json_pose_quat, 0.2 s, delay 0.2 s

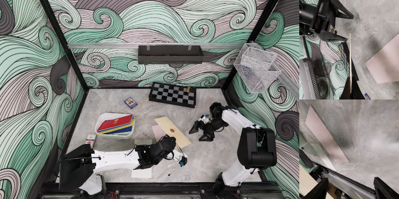R 266 -215 94, -8 58 -81, -31 -79 -53, 77. L 214 -73 161, 67 -57 -47, -28 38 -88, 1. Camera -128 53 884, 65 0 -76, -1 -100 0
{"right": {"position": [0.266, -0.215, 0.094], "rotation": [0.296, -0.941, 0.139, 0.085], "gripper": 0.077}, "left": {"position": [0.214, -0.073, 0.161], "rotation": [0.241, -0.315, 0.796, -0.456], "gripper": 0.001}}

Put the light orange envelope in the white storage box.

{"right": {"position": [0.287, -0.173, 0.103], "rotation": [0.372, -0.922, 0.070, 0.087], "gripper": 0.086}, "left": {"position": [0.240, -0.011, 0.181], "rotation": [0.284, -0.406, 0.749, -0.440], "gripper": 0.000}}
